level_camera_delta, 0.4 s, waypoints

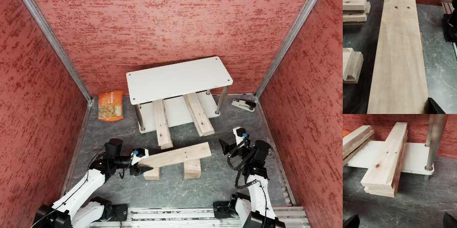R 270 827 409, -41 32 85, 90 3 43, 92. L -118 847 293, 88 44 15, 18 -3 -98, 61. Camera 1005, -1 83 56, 100 2 0

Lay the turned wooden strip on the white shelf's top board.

R505489509506505500501 L506412502508492477486
